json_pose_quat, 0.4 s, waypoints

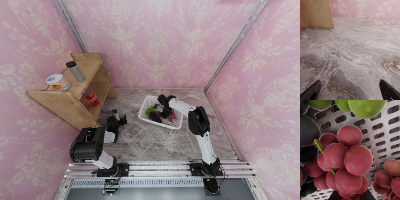R 387 -71 20, 1 0 -100, 79 -62 1, 27. L 374 326 58, 92 4 -40, 5 -100 3, 95. Camera -53 66 798, 63 0 -77, 0 -100 0
{"right": {"position": [0.387, -0.071, 0.020], "rotation": [0.003, 0.900, 0.436, 0.006], "gripper": 0.027}, "left": {"position": [0.374, 0.326, 0.058], "rotation": [0.001, -0.837, -0.032, -0.547], "gripper": 0.095}}

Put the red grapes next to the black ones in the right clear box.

{"right": {"position": [0.380, -0.072, 0.025], "rotation": [0.001, 0.900, 0.436, -0.009], "gripper": 0.020}}
